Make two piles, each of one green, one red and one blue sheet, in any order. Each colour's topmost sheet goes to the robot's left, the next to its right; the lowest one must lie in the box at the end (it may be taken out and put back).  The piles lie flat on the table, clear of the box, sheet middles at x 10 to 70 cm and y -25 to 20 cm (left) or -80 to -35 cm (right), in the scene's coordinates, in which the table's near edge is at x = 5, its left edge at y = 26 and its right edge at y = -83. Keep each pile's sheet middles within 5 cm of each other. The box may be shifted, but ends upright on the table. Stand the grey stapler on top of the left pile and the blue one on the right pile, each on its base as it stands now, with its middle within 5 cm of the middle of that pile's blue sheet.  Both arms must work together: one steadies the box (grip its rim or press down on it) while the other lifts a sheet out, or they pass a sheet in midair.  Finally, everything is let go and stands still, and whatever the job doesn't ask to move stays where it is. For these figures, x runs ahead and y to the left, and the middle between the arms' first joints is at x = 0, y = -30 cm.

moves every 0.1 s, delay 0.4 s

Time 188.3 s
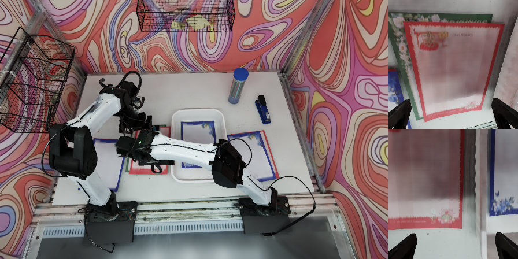C561 R471702328505596527600494503090 L446702358518598499598482503091

hold
hold
hold
hold
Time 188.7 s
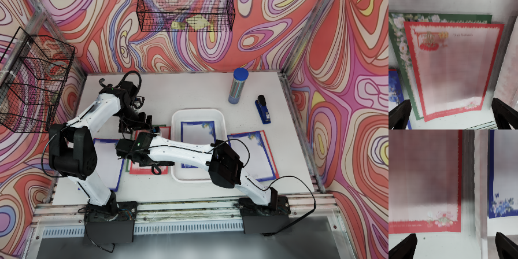C561 R471703328507596528600492503090 L446701358518598500598482503091

hold
hold
hold
hold
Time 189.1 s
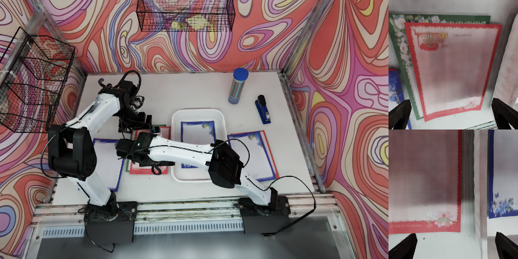C561 R471703328507596528600491503090 L446701358518598500598482503091

R499511499500500500460 L501513499
R499524499500501500460 L502524499499501501500
R498537498500501501460 L503538497
R494544499501501503460 L504547499499502501500
R490540500501501505460 L504547501
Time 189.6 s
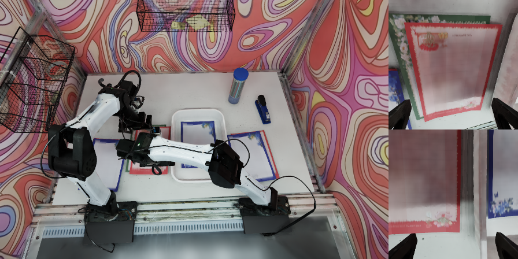C561 R472704328508596528600491503072 L446701358518598500598482503091

R487534502501501506477 L503543502
R486527503501501505495 L502533504
R489524502501501504500 L501526504
R492522502 L501523502
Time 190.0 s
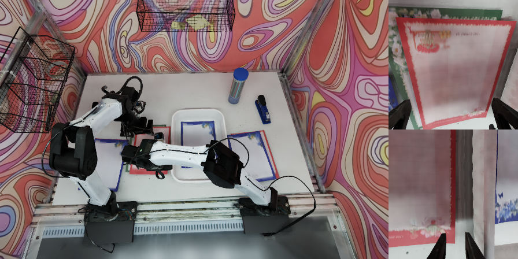C561 R475716326512596527599487503004 L446712356518598499598482503091

R495522501 L500522499
R494518501 L500520497
R495516500 L500519496497501501500
R496514500 L500516496497501501500
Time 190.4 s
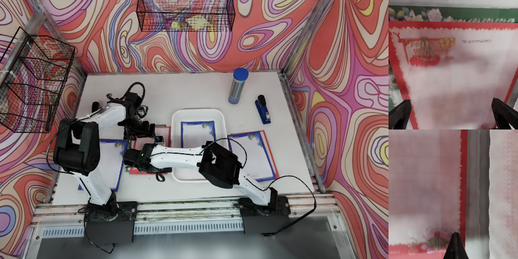C561 R473722327509596528599490503000 L447718358518598501598482502091

R497514500 L499514495497501501500
R498513499 L499513494496501501500
R499513499 L499512493496501501500
R499513499 L499512493496501501500
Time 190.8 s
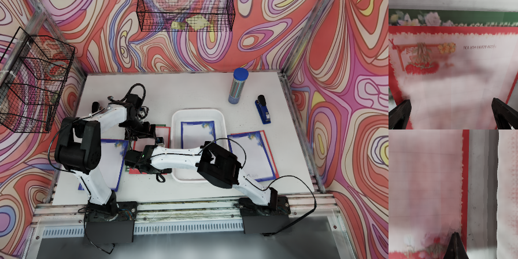C561 R472724327507596528600492502000 L447720359518598502598482502091

R499513499 L499512493496501501500
R499513498 L499510494497501501500
R500513498 L499508495497501501500
R501512498 L499508495
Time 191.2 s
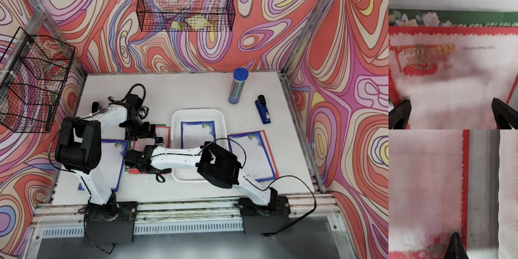C561 R472724327507596529600492502000 L447721359518598502598482502091

R501512498 L500507495
R501512498 L499507495
R501512498 L499507495
R501512498497500499500 L499507495
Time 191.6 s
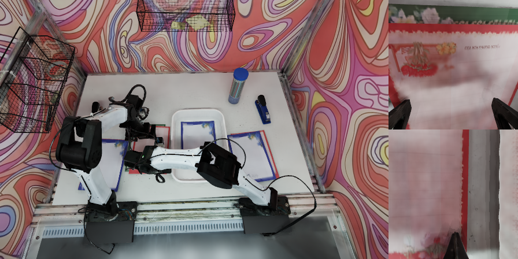C561 R472724327507595530600492502000 L447721358518598501598482502091

R501512498 L500507495
R501512498 L499507495
R501512498497500499500 L499507495
R501512498 L500507495
R501512498497500499500 L504507495
R501512498 L509508495
R501512498497500499500 L519506495
R501512498 L529504495
R501512498497500499500 L537503494497499497500
R501512497497500499500 L540502493496498496500
R501512497497500499500 L528502494496497496500
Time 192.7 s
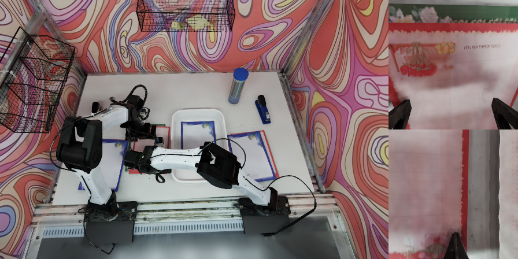C561 R472724327507595530600492502000 L447722358515599501599485500091

R502512497497500499500 L517502496496496496500
R501512497497500499500 L510502495496495496500
R501512497497500499500 L510502495496496496500
R501512497497500499500 L510502495496497496500
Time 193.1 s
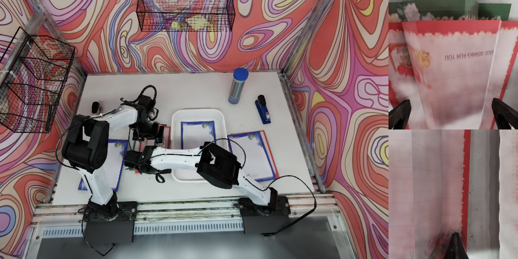C561 R471724328507595530600492502000 L457722358514599502599486497091

R501512497497500499500 L509502495496498496500
R501512497497500499500 L509501494496499496500
R501512497497500499500 L509501494497499496500
R501512497497500499500 L509501494497500496500
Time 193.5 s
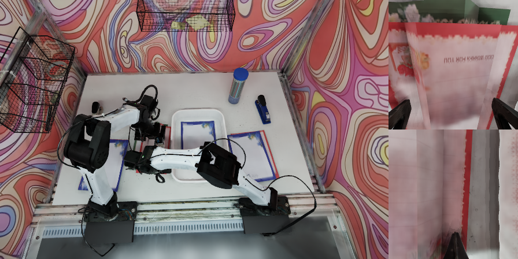C561 R471724328507595530600492502000 L457722359514599503599486500091

R501512497497500499500 L509502494496500496500
R501512497497500499500 L509502494496500496500
R501512497497500499500 L509501494497500496500
R501512497497500499500 L509501494497500496500
R501512497497500499500 L509502494497500496460
R501512497497500499500 L509503494497500496460
R501512497497500499500 L509503494496500496473
R504513495495500498500 L503504492496499499490
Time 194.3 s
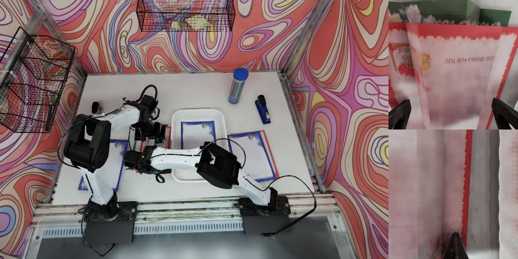C561 R471724328507595530600492502000 L457722359514599502599486501091

R504513495495500498500 L502504493496499499491
R504513495496500498500 L502504493496499499491
R504513495496500498500 L502504493496499499490
R504512495496500498500 L502504493496499499490
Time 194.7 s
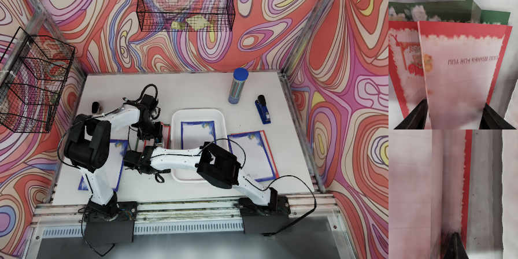C561 R470723328505595532600494502000 L458721359517599503599483500055

R505512495495500497500 L502504493496499499490
R505512495495500497500 L502504493496499499490
R504512495496500498500 L502504493497499499490
R504512495496500498500 L502504493496499499490
R504513495496500498500 L502504493496499499490
R504512495495500498500 L502504493496499499490
R504512495495500498500 L502504493496499499490
R505513495495500497500 L502504493496499499490
R504513495496500498500 L502504493496499499490
R504512495496500498500 L502504493496499499490
R504512495496500498500 L502504493496499499490
R504500495495500497500 L502504493496499499490
R504488495495500497500 L502504493496499499490
R504460495496500498500 L502491493497499500490
R503433496496500499500 L501479494497499500490
R522417499 L499458495
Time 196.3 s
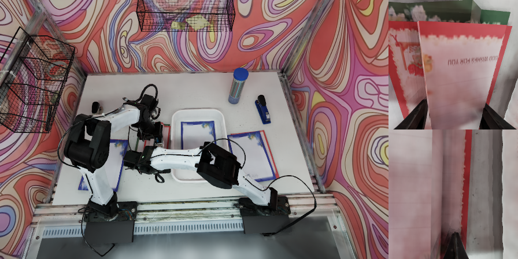C561 R470724328506595532600493502000 L459721359517599503599483500055

R544411501500500502500 L497440498
R577424499500499502500 L499424503502499501494
R591431502501499504500 L502414503504499501495
R596449505502498507500 L503423500504499501495
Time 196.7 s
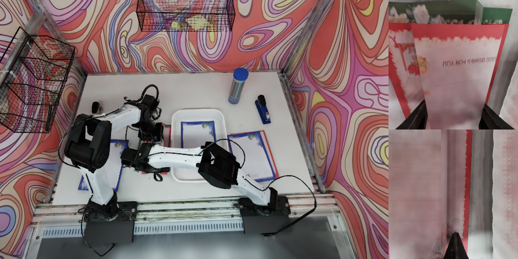C561 R470714327507596528600492502000 L460720357519598497598481501051

R590464506503497509500 L501436495503498502505
R588476506503496510500 L495458492501498502500
R586480506503495510500 L492471494502498502500
R579481506504494510500 L492478498503498502500
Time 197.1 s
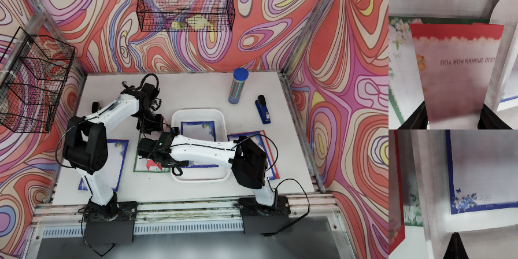C561 R499698326511596525599489500000 L463701360519598498598481500050

R574482506505492509500 L493479502505498501500
R554484504505491507500 L494479504506498501500
R538486503504491506500 L495479506507498500500
R515488502504490504500 L496480506507499500500
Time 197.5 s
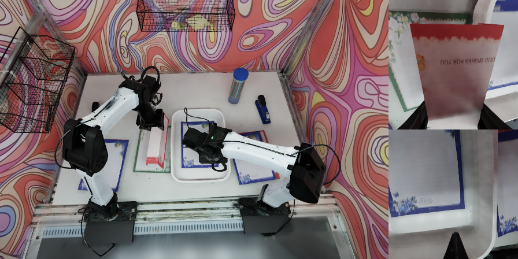C561 R532696328507597523600494497000 L464696357518598494598482501050

R504489501503491503500 L496485505506499500500
R499489501504493503500 L497492503503500501500
R498488502504496503500 L497500501
R499488502505497504500 L498503501
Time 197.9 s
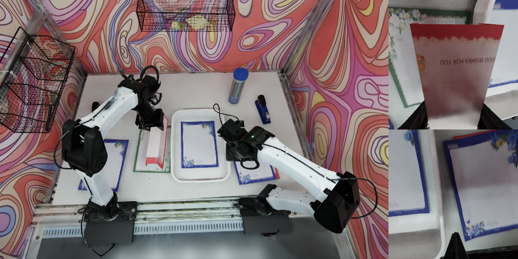C561 R548695329502597524600498499000 L464692357519598496598481502050

R499488502505498504500 L499504501
R499489502504498503500 L500503501
R499492502503499502500 L500503501
R499495502 L500503501
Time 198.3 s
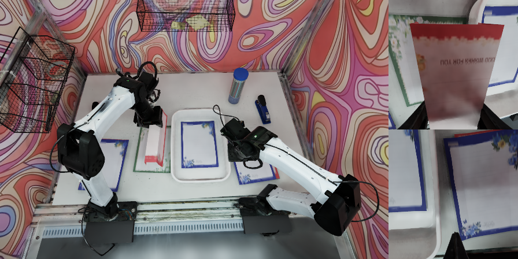C561 R548695329502597523600498503000 L463689357518598499598482501050

R499496502 L500503501
R499496502 L500503501
R499496502 L500503501
R499497502 L500503501
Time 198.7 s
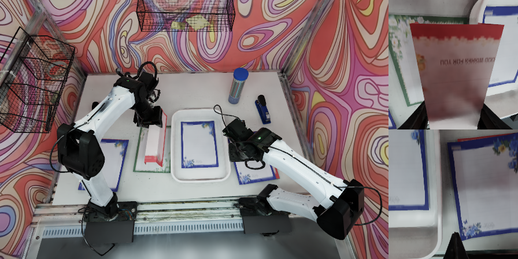C561 R548693329499597526600500505000 L463689357518598499598482501050

R500498501
hold
hold
hold
L513500501
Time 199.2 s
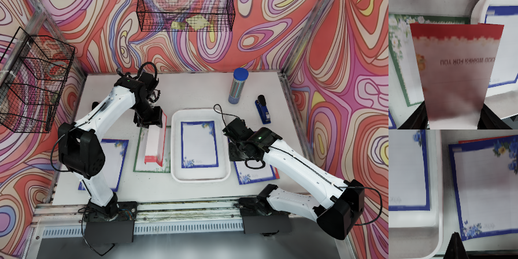C561 R548692329498596526600500505000 L463690357518598499598482502050

L525500501501499500500
L550500501
L571500498500497500500
L585501498499496500500
L587502498498493500500
L574514497497492501500
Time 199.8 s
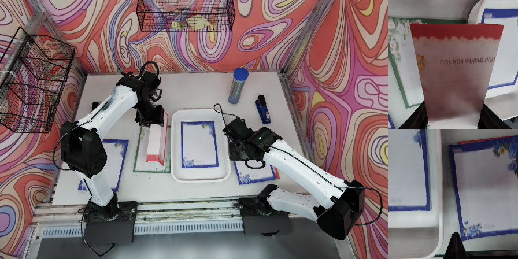C561 R548692329498596527600500505000 L468690359517599499599483501050

L559526496497491502500
L530540494496492503500
L511546497498493503500
L500542500500494502500
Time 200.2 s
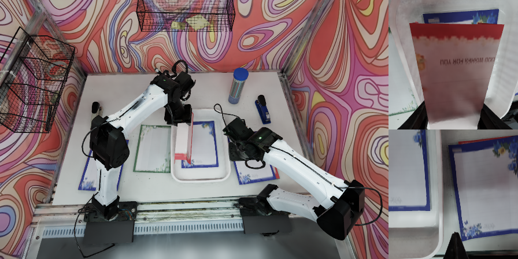C561 R548692329498596527600500505000 L500690361520598501598480498050

L501536502501496500500
L503527504502497499500
L504522504502498498500
L502516502
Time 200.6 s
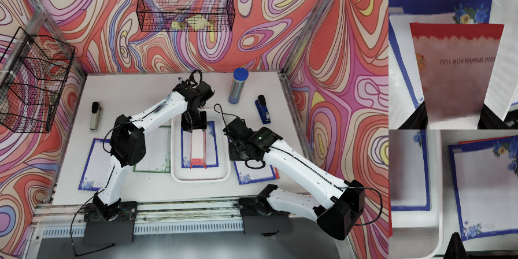C561 R548692329498596527600500505000 L506704358516599497599484503050

L500512500
L500508499
L499508498
L497508497
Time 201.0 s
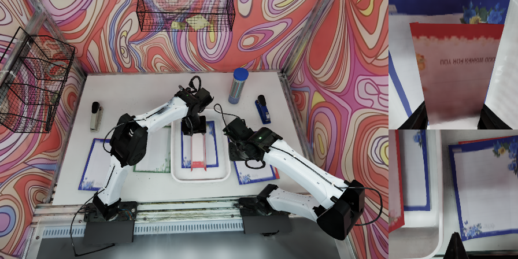C561 R548692329498596527600500505000 L507710359518598499598482504050

L497507497
L498505497
L499502499
hold
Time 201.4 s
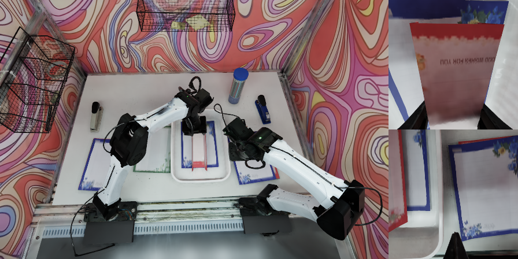C561 R548692329498596527600500505000 L507711359518598500598482504050

hold
hold
R488500500 L500501499500500501540
R477501501500500499500 L500500499500500501540
